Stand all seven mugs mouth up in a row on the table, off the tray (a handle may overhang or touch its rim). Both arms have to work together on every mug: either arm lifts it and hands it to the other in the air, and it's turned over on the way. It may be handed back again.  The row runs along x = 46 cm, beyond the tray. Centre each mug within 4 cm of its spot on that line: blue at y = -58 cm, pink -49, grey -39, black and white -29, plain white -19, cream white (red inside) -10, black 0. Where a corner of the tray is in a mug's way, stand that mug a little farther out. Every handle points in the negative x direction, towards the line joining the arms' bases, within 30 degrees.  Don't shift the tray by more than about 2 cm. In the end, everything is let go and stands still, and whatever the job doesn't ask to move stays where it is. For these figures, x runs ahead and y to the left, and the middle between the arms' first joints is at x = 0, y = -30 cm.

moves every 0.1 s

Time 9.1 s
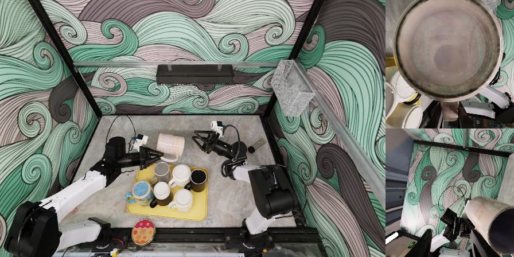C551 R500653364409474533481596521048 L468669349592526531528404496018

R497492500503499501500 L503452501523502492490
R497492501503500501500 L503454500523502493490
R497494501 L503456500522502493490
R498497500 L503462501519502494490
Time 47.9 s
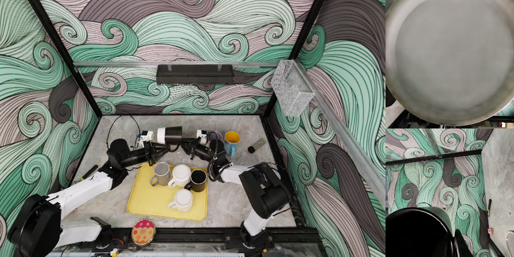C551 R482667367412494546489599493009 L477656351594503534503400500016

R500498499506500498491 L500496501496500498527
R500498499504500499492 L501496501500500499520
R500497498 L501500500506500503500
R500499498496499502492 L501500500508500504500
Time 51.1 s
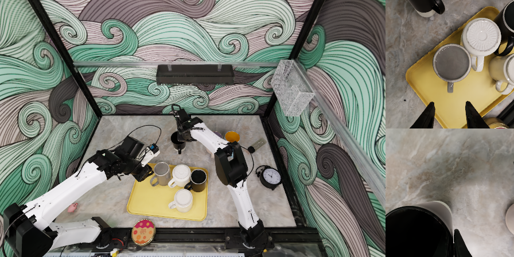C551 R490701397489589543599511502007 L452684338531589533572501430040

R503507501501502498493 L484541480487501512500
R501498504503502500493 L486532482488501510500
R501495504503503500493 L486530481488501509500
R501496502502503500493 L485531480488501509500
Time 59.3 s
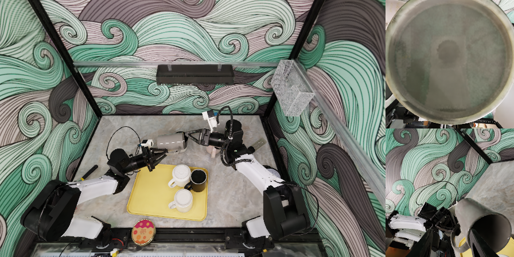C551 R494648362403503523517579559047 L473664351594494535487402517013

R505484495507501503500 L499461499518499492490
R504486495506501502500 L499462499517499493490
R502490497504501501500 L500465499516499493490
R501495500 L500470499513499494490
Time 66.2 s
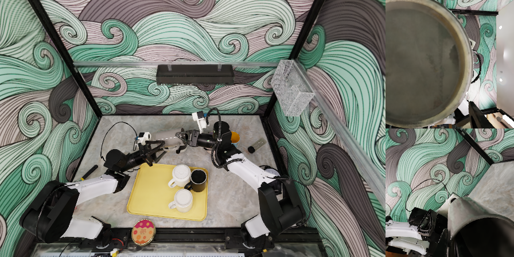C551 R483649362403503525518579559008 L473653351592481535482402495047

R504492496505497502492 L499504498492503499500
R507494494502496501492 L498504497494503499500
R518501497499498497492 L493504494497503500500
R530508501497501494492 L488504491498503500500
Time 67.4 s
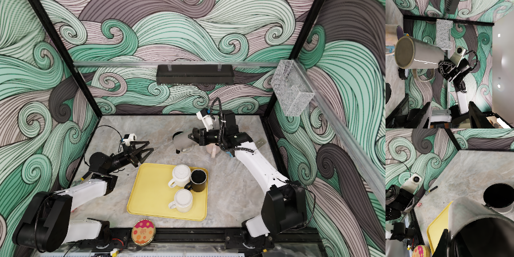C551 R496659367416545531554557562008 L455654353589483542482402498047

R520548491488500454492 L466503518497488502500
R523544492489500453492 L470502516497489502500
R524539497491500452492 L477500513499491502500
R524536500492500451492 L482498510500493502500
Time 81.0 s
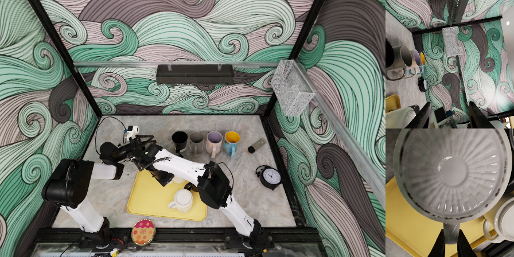C551 R469699335513598513570500429015 L457666369591486539494402479047

R484477508503496504490 L509507499504504502500
R472475516508492512490 L507505499503503502500
R475472519511488518490 L506505498502503502500
R480469522513485523490 L505504498502502502500
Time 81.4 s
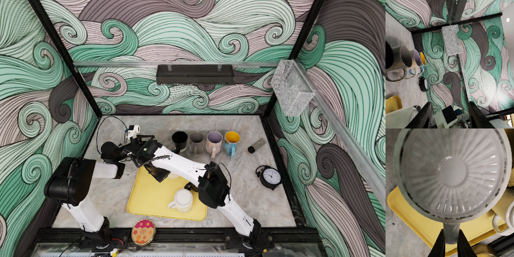C551 R464695338503598518574509434015 L457666369591486538494403477047

R492460521514483526490 L505505498
R498450524516483530490 L505506498
R502446527518482532490 L504505498
R504449525519480533490 L502504499
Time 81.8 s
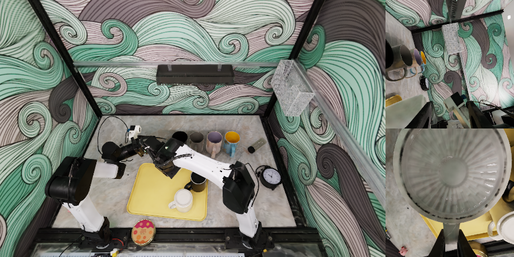C551 R471687341480595523579529446015 L458667369592486537495403476047

R504449522520477535490 L501502499
R504445520522475537490
R501435521526474541490
R497425522530473545490
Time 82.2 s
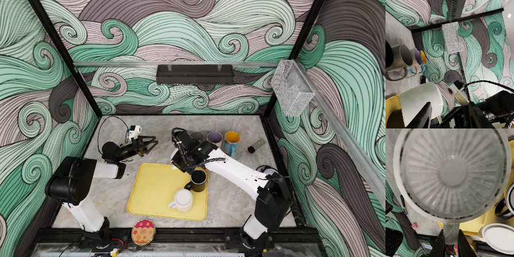C551 R483680343452584526575554461015 L458667369592486536496403475047

R491420522535473548490
R486416521539472548490
R480420515541471546490
R477420508544470545490
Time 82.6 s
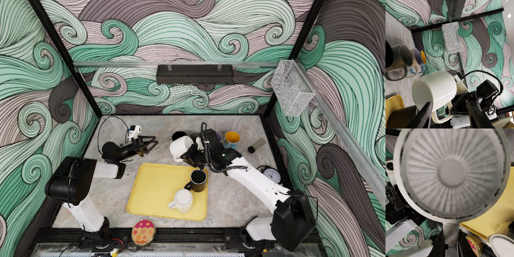C551 R487673348423557529555582483015 L458667369592486536496403475047

R476430502541472540490
R478436498538474535490
R480442498533479528490
R482449501529483522490
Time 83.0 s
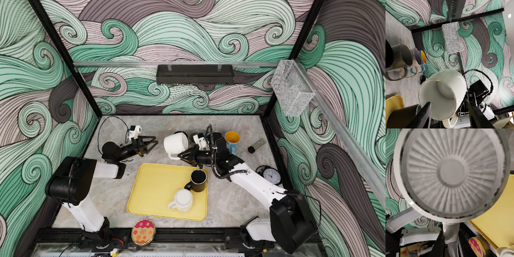C551 R485669348408533522535594503015 L459667369592487536496403475047

R485455502525487517490
R488461503521490513490
R491464502519492511490
R492465503519494510490
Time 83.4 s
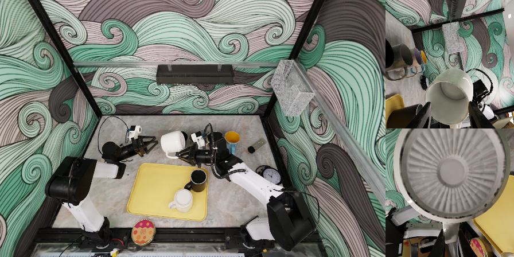C551 R483668348406528519530595508015 L459667369592487536496403475047

R493465503519494510490
R493466504518495510490
R493468504517495509490
R494471504515497508490
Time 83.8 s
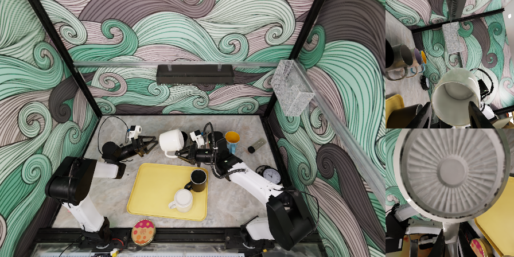C551 R482665347404524517526595514015 L459667369592487536496403475047

R496474504513498507490
R497477505511499506490
R498480505509500505490
R498485504506501504490
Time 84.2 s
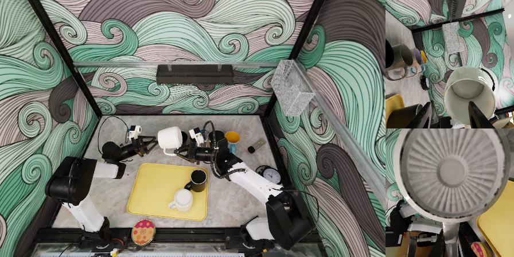C551 R481661348403519517522595521015 L459667369592487536496403475047

R498488504504501502490
R499493503
R500497502
hold
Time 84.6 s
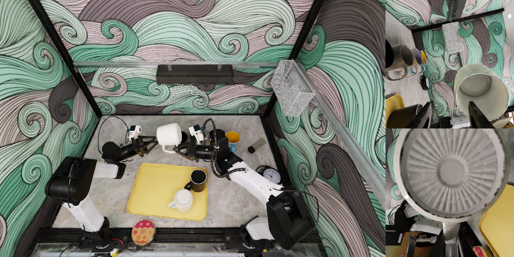C551 R481658349403516517520595525015 L459667369592487536496403475047

R500504500
R501504500
R501504500
R501504500
R500504500
R500504499
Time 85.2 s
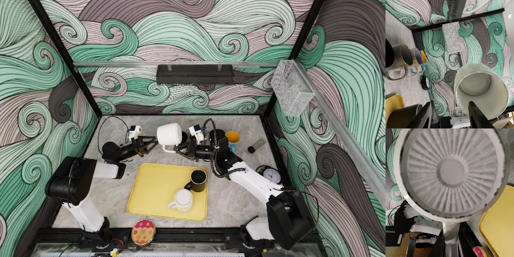C551 R481658349403516518520595525015 L459667369592487536496403476047

R500504499
R501503499
R501503499
R500502499
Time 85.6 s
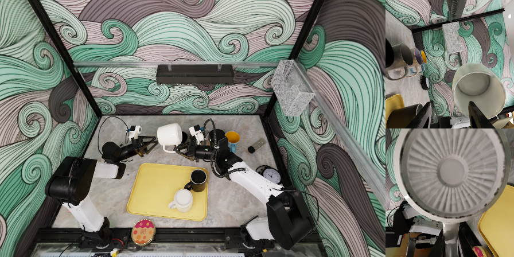C551 R481659349403517518521595524015 L459667369592487536496403476047

hold
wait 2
L502501504499498499500
L505501508498496499500
L518499508498497499500
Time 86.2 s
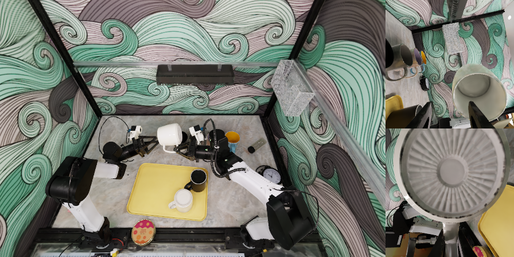C551 R481659349403517518521595524015 L460668369592487537495403477047

L529497508498497500500
L533492505501500500500
L530487503504500500500
L516488505505499500500
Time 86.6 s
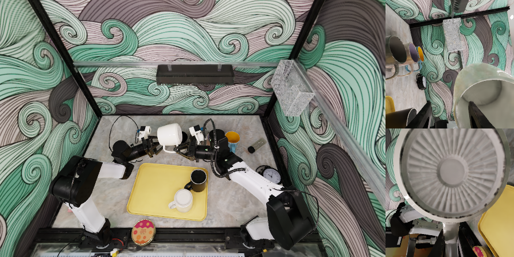C551 R481659349403517518521595524015 L471667368593487535494402480047

L506491506505498500500
L500492506504498500500
L499492506505498500500
L499492506505498500500
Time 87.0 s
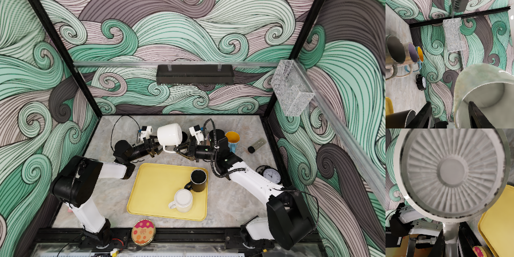C551 R481659349403517518521595524015 L472667368593487535494402480047

L499492505505498500500
L499493504504499500500
L499496502
L500498501
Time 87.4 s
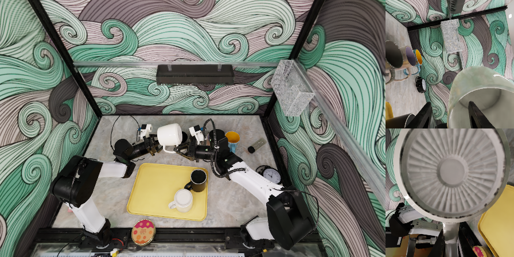C551 R481659349403517518521595524015 L472665369592486536495403476047

hold
hold
L500500500500500500460
L500500500500500500460
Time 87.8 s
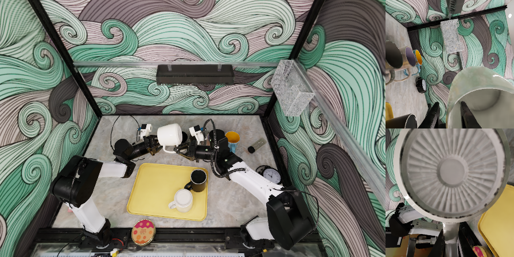C551 R481659349403517518521595524015 L472665369592486536495403476019

L500500500500500500472
L500500499500500500490
R500498500 L500498499502500501493
R500498500 L500498499502500501493
R500498500 L500499499502500501493
R500498500
R500498500
R500498499
R499498499500500501526
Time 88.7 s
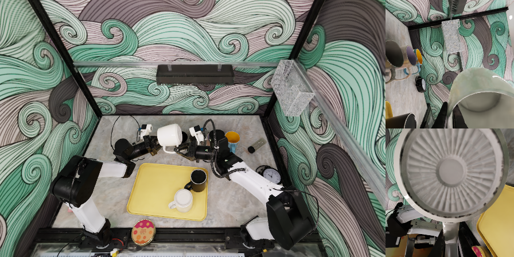C551 R481660349403517518522595524016 L472665370592487536495403478008

R499498499500500501526
R500498500501500501521
R501503500 L500495499
R501503500 L500495499
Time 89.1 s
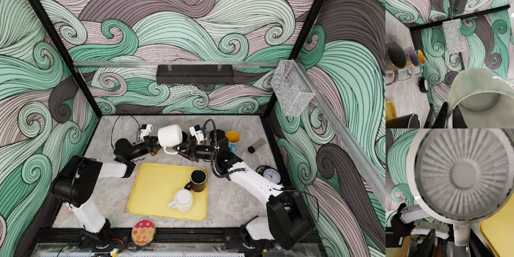C551 R481658349403516519520595524039 L472666370592488536497403476008

R500503499 L500495499
R501503500 L500495499
R501503500 L500495499
R501503500 L500496499
R503504496500498499500 L497495496501502498493
R506505492498496498500 L494493493502504498493
R519505488498496498500 L483508498500502502493
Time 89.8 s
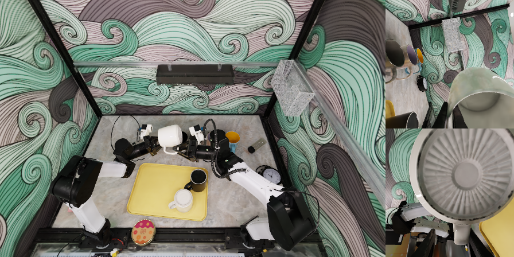C551 R482658348403515517519595526039 L471666369593487534495403477008

R531507488497497497500 L471523504496499507493
R535514487499497492500 L467535513494496513493
R530524485500495488500 L471540518492494518493
R517537480502491481500 L479535517494495521493
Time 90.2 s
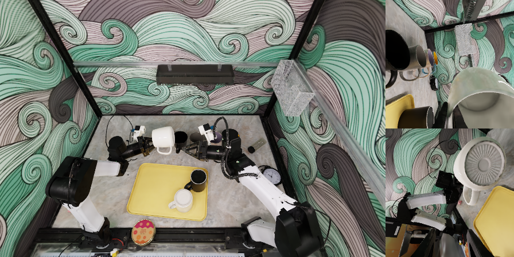C551 R492655346403516517521591536039 L461675374592501540508402483008

R509542477505487477500 L482527517496495523493
R501539474509483475500 L481521516498496525493
R497535472513479474500 L479522514497495527493
R494539469513476471500 L476524511495495529493
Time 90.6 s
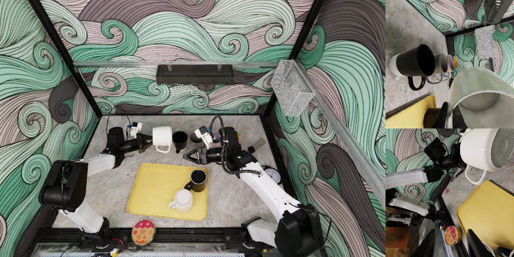C551 R492659341406532508531576557039 L456680380586522545532406485008

R494545467512475469500 L473527507494495531493
R498546467512474467500 L469526504492496534493
R502546467513473465500 L466524502491496537493
R505545468513472463500 L463520500490497539493
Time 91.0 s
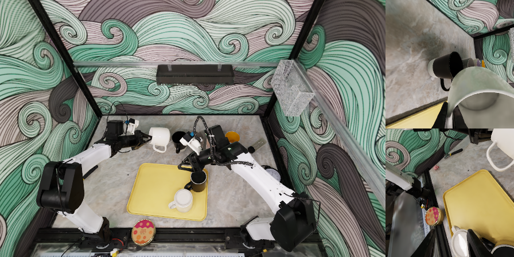C551 R488665335414551496530555578039 L448685384573547549558419491008

R509544468513471462500 L461519499488498540493
R512544470513471460500 L460521499485498541493
R516542472513471458500 L461524500482497542493
R518540474513471457500 L465528500480497543493
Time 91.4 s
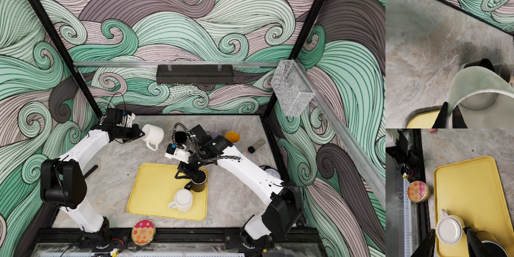C551 R484671328438578490514523596039 L435685390542577549588452500008

R520538476513471457500 L470527499479497543493
R522537477513470457500 L481524500480498543493
R523535478513470456500 L486521501482498542493
R520534479513470458500 L505523506487499537493
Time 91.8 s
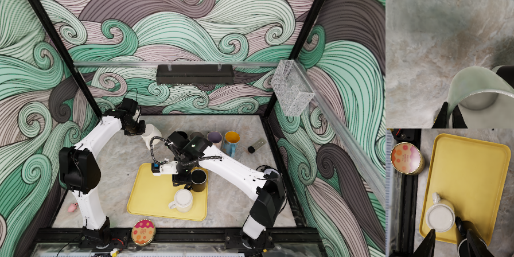C551 R481677323467594494486501599039 L433688396508592539599490504007

R517533480513470461500 L520526510492500533493
R514538481509476468500 L527538506494501523493
R511542483506481474500 L527549500495501514493
R519541486501490477500 L511550491493498509493
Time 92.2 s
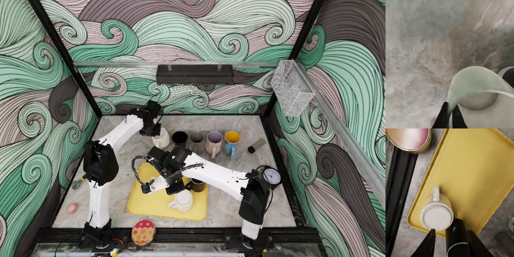C551 R477684319485599503461491592039 L446697398493593536599509496007

R527542488497495478500 L500546489493496507493
R529534490495499480500 L493534492494495506493
R527525491495500483500 L493523494495496505493
R524518491495501485500 L493516496496496504493
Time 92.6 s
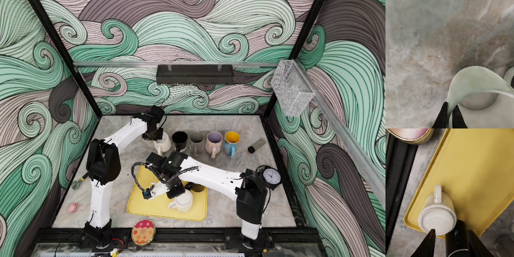C551 R478690318490599503457492590039 L446703397490594534599512497007

R524517491495501485500 L493514495496496504493
R524516491495501485500 L493514494496497504493
R525516490495501485500 L493514494496497504493
R523515491495501486500 L494513494496497504493
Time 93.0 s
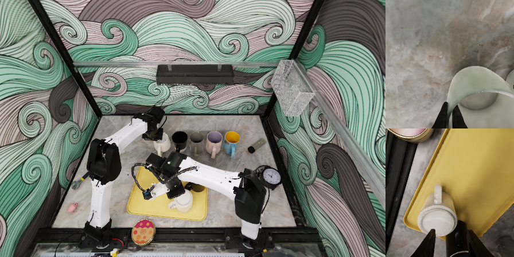C551 R479692318493600503457494590039 L445705398488593534599513498007

R521510491496501488500 L495511494496498503493
R517505492496501491500 L496507494497499502493
R513501493497501494500 L497503494
R509500494498500496500 L498500496
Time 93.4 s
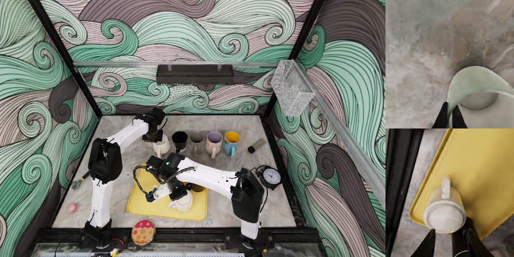C551 R482694317500600500457500590039 L444708396486594531599515500007

R505500496 L499498498
R502500498 L500497500
L500496500
L500497501
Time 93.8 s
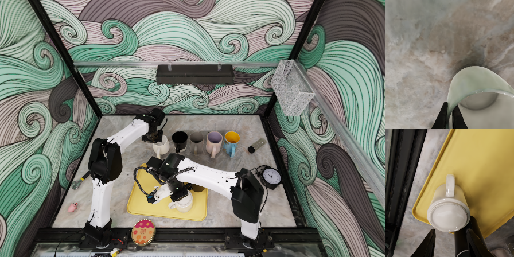C551 R483694316502600499457502590039 L444708396486594530599515499007

L500497501
L500497501
L501497500
L501497500
L501497500
L500497500
L501497500
L500497501
L501497500
L500497500
R494502501501502502500 L502498502
R489504500501504503500 L503499503502500499493
R477514495501505503500 L503503502
R467523489501505503500 L504506501
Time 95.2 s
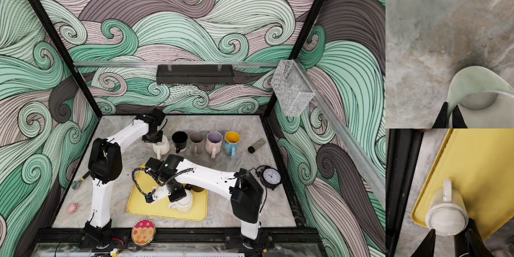C551 R480696315500600500460500591039 L444709396485594530599515499007

R465533488501503502500 L503507501
R467536489501501503500 L504505502502500499493
R478536495501501503500 L504505502
R488536499 L503507501500500500493
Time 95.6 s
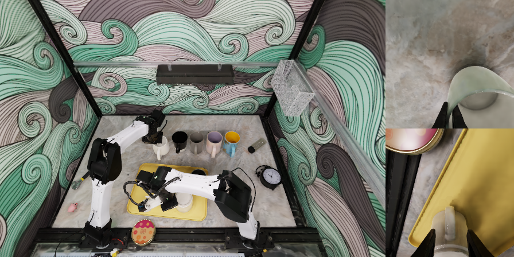C551 R473707311501600500460500592039 L444710395486594531599515500007

R496533500500501500500 L503507501
R500529500500501499500 L503507501
R498518500 L503507501
R497509500 L503507501
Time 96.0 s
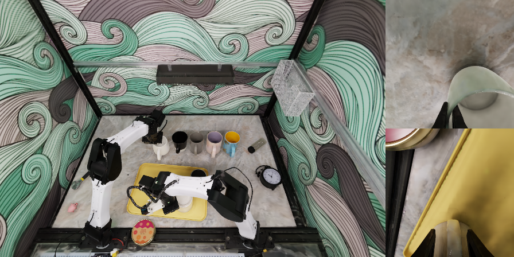C551 R474715310503600500461502592039 L444710395486594531599515500007

R495503501 L503506501
R496502500 L503506501
R497502500 L503506501
R498502500 L502506501
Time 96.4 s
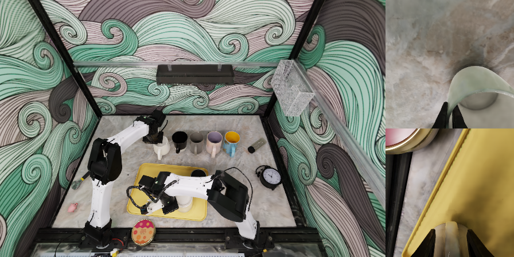C551 R474715310502600500461501592039 L445710396486594532599515499007

R498502500 L500506500
L498506500
L498506499
L498506500
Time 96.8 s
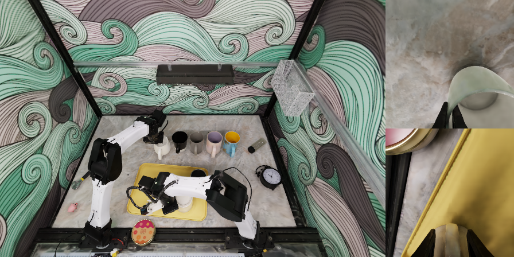C551 R474716310502600500461501592039 L445710396486594532599515499007

L498506500
L498506499
L499506499
L500505499
L500506499
L500506499
L499506499
L499505499
L499505498
L500505498
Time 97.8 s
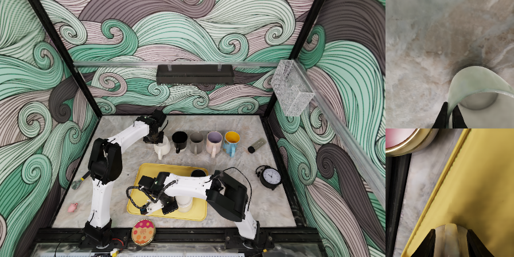C551 R473716310502600500461501592039 L445710396486594532599515499007

L500506498
L500506498
R500500500500500500460 L500505499499500500540
R500500500500500500460 L499505499499500500540
R500500500500500500482 L499504498499500500529
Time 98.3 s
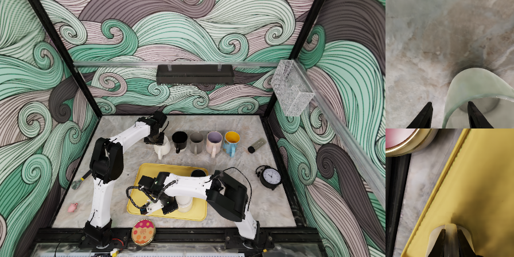C551 R473716310502600500461501592014 L445713396486594531599515500046

R500500499500500500486 L499496497
R501500499500500500486 L499492497
R501500499500500500486 L499492497
R501500499 L499492497
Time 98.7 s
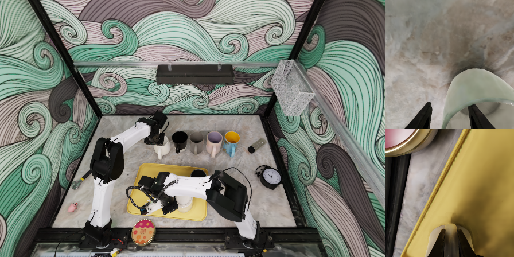C551 R473716310502600500461501592014 L446713396486594531599515500047

L499492496
L499492496
L498490494498501501500
L497489492497501502500
